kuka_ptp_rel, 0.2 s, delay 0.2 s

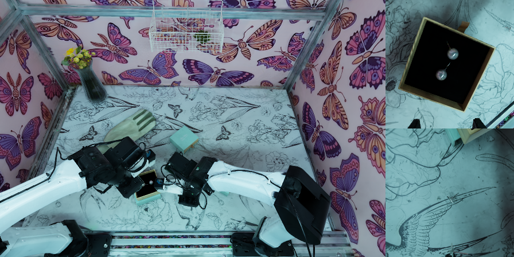R joints 57 89 54 -43 -5 -25, 149 -41 68, 2 24 -97, 99 -12 0, 0. L joints -46 72 55 -59 -1 1, 172 125 131, 16 -17 -97, -73 -68 -1, 44. Camera -93 -48 851, 56 -3 -83, -1 -100 3

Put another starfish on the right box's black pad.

R: PTP_REL {A1 -0.23, A2 -0.97, A3 5.75, A4 -7.33, A5 0.35, A6 0.28}
R: GRIP(0.0)
L: GRIP(44.8)
